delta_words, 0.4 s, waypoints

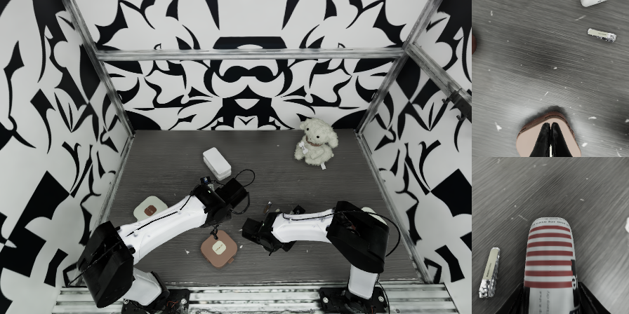R 194 860 353, 45 73 51, 71 5 -70, 51. L -72 763 363, -12 91 39, 96 0 29, 0. Camera 885, 1 78 63, 100 -1 0

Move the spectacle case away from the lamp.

R right 12 up 3 near 3 tipnear 1 tipright 3 close 40 L right 0
